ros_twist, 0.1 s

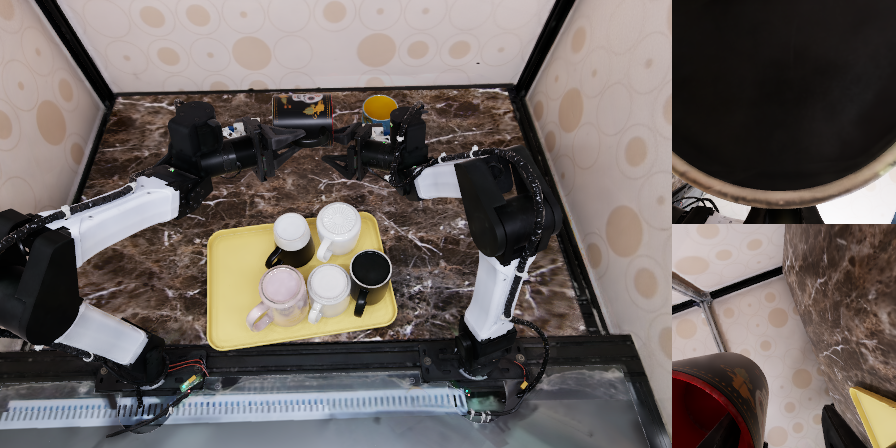R 414 -38 153, 40 89 -20, -36 -4 -93, 54. L 349 14 249, 41 -90 -16, 37 0 93, 15. Camera -167 -45 821, 51 -1 -86, -3 -100 -1

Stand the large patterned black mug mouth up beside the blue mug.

right_twist: {linear: {x: 0.000, y: 0.003, z: 0.005}, angular: {x: 0.02, y: -0.03, z: -0.01}}
right_gripper: {position: 0.054}
left_twist: {linear: {x: 0.000, y: 0.000, z: 0.000}, angular: {x: 0.00, y: 0.00, z: 0.00}}
left_gripper: {position: 0.000}
